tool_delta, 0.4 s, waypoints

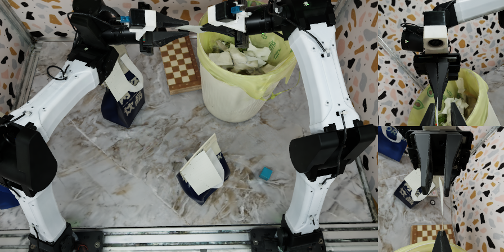R 36 471 461, -92 36 17, -5 -52 85, 0. L -17 447 437, 100 -8 -4, 1 53 -85, 18. Camera 843, -1 91 42, 100 1 0

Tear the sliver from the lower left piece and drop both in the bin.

R505500497499500498500 L504496494503500501501
